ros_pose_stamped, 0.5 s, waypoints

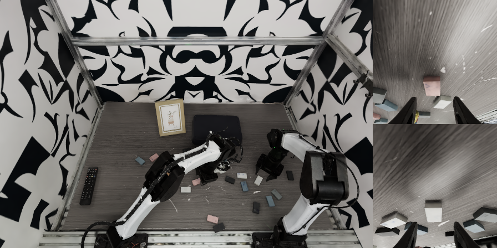R 263 -295 40, -20 16 -97, -63 -78 0, 44. L 248 -11 43, -9 25 -96, -95 -32 1, 46. Camera -112 65 900, 62 -1 -79, -1 -100 1
right_pose: {position: {x: 0.2633, y: -0.2949, z: 0.0404}, orientation: {x: -0.935, y: 0.329, z: 0.124, w: 0.041}}
right_gripper: {position: 0.0438}
left_pose: {position: {x: 0.2484, y: -0.0110, z: 0.0426}, orientation: {x: -0.806, y: 0.577, z: 0.112, w: 0.076}}
left_gripper: {position: 0.0464}

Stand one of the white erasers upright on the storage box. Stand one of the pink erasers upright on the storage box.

right_pose: {position: {x: 0.2635, y: -0.2915, z: 0.0038}, orientation: {x: -0.939, y: 0.317, z: 0.124, w: 0.040}}
right_gripper: {position: 0.0441}
left_pose: {position: {x: 0.2521, y: -0.0074, z: 0.0056}, orientation: {x: -0.813, y: 0.566, z: 0.112, w: 0.075}}
left_gripper: {position: 0.0458}
